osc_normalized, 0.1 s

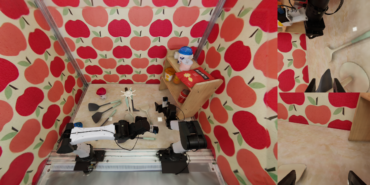R 389 -241 142, 92 30 -24, 29 -95 -5, 75. L 175 -96 243, 67 -45 -59, -62 9 -78, 27. Camera -129 -48 903, 64 -1 -77, -1 -100 0

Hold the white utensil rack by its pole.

[-0.042, 0.123, 0.125, 0.033, -0.033, 0.170, -0.43, -0.013, 0.063, 0.065, -0.164, -0.001, 0.071, 0.39]
